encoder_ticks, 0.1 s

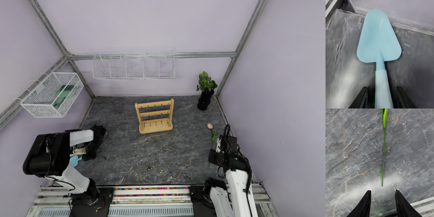R joints -14 41 35 -62 2 4, 156 -351 108, 36 -12 -93, -34 -94 -1, 40. L joints 3 100 44 -46 -41 -108, 204 425 17, -20 64 -74, 95 30 1, 38. Camera -51 -60 791, 64 -1 -77, -2 -100 0
1883,2509,2450,1338,2070,2098,40,2079,3183,2547,1529,1577,814,38

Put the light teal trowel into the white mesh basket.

1883,2509,2450,1338,2070,2098,40,2079,3185,2549,1527,1577,813,0
